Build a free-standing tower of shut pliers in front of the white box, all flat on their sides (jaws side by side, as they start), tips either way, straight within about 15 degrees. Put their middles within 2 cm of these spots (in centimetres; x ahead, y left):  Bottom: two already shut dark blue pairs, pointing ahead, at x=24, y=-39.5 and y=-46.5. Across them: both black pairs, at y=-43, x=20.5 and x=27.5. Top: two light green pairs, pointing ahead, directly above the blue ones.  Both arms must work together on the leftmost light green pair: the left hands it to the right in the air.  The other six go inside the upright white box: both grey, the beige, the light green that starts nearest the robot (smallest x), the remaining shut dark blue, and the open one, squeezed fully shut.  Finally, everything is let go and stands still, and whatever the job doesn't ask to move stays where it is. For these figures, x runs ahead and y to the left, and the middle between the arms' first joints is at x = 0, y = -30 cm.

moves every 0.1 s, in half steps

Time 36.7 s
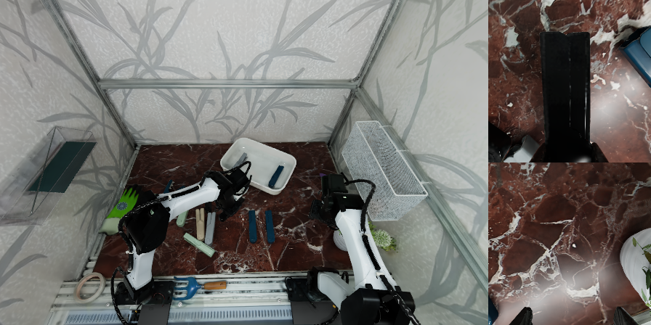C551 R576689335513595529593498463058 L488709351507599514575503434030

R518514420503478504500 L633430426506592478490
R508512442501478503500 L633436426505592480490
R496504471501480503500 L625452420501590485490
R491500487502484505500 L616462414497590488490
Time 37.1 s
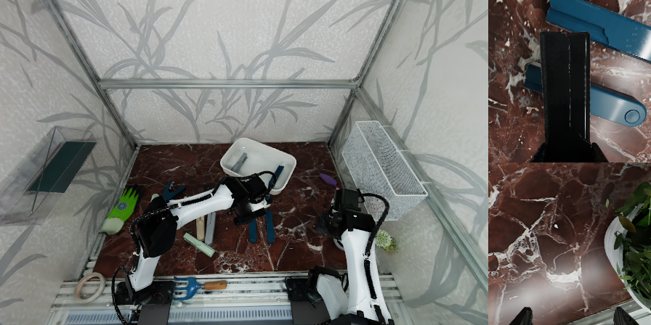C551 R581691323512595529595497469058 L508706340518598509534502406030

R488496497502488505500 L593498425497574488490
R490494498505492504500 L573530440497558488490
R489494499505494504500 L548538461497536488490
R489494499505494504500 L536536480498520486490
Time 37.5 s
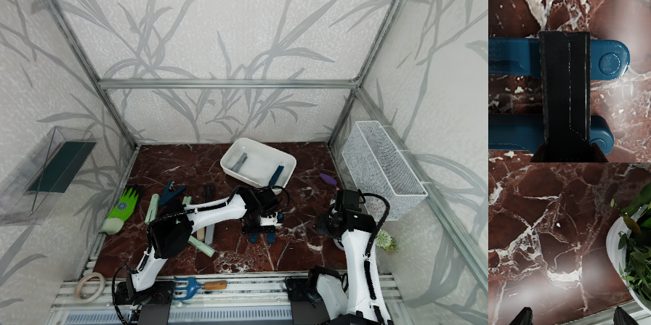C551 R580691323511595530596498472058 L516714332518598501507500400030

R492496498503496504500 L534504490501512483490
R494496499 L524496487499508488490
L516492485497506492490
L516492485497506492490
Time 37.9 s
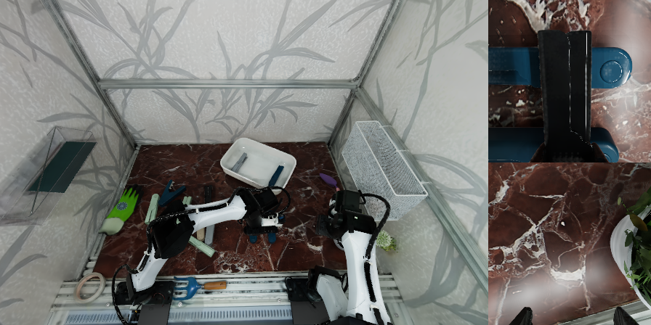C551 R579691323509595531596500473058 L518715332521598502505501400030

L516492485497506492490
L516492485497506492490
L516492485497504492490
L516492485497504492490
L516492485497504492490
L516492485497504492490
L516492485497504492490
L516492485497504492490
L516492485497504492490
L516492485497504492490
L516492485497504492514
L516492485497504492513
L516428485497504492512
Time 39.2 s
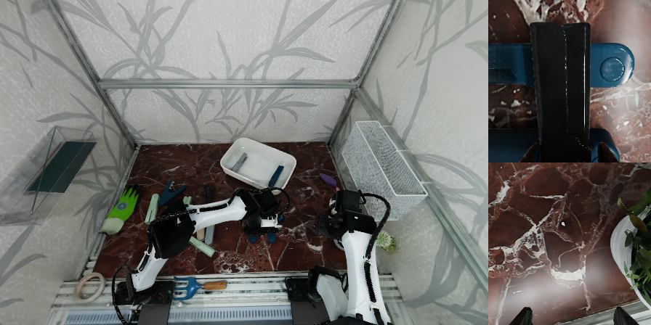C551 R579691323509595531596500473058 L517717332520598501505500400042

L519352489498504490500
R472504509502498501513 L481336507501492485500
R443508517503496499513 L435358516501480483500
R399514531504492500507 L367420519497468488500
